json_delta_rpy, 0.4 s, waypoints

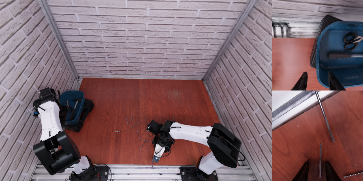R 130 -98 20, -14 3 -99, 47 88 -4, 28. L 249 483 166, 13 21 -97, 99 2 13, 36. Camera -106 74 887, 63 -2 -78, 0 -100 3

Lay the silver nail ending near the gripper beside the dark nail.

{"right": {"position": {"x": 3.4, "y": 4.2, "z": -16.1}, "rotation": {"roll": 1.2, "pitch": -0.6, "yaw": 0.5}, "grip": 0.29}, "left": {"position": {"x": 0.0, "y": 0.0, "z": 0.3}, "rotation": {"roll": 0.0, "pitch": -0.1, "yaw": 0.0}}}
